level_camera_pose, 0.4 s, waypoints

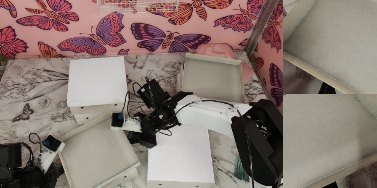R -28 718 380, -61 79 -9, -7 6 100, 0. L -227 732 292, 49 71 51, 81 -15 -57, 0. Camera 803, 1 78 62, 100 -1 0
R493680345439579491493506600000 L443683323549571551581485443000

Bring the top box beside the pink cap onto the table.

R494686344441580491493506600000 L444686321553570548578483439000
